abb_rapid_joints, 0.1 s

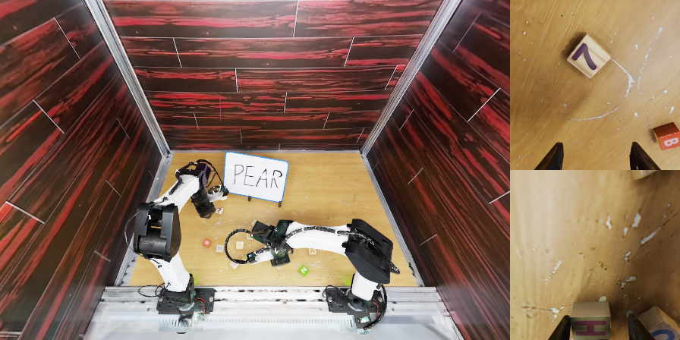R joints 62 103 64 -49 1 -40, 142 -26 24, 0 1 -100, 97 23 1, 45. L joints -7 102 75 -62 0 51, 318 270 74, -1 1 -100, -84 -55 0, 52. Camera -112 55 891, 63 0 -78, 0 -100 0
T_ROB_R: MoveAbsJ [62.2,103.2,64.3,-49.4,0.6,-40.3], vmax, fine, tool0;
T_ROB_R: g_MoveTo 45.1;
T_ROB_L: MoveAbsJ [-6.8,101.8,74.8,-62.2,0.3,50.7], vmax, fine, tool0;
T_ROB_L: g_MoveTo 51.8;

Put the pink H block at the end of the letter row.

T_ROB_R: MoveAbsJ [62.5,103.2,63.0,-49.1,0.7,-40.1], vmax, fine, tool0;
T_ROB_R: g_MoveTo 46.2;
T_ROB_L: g_MoveTo 51.7;
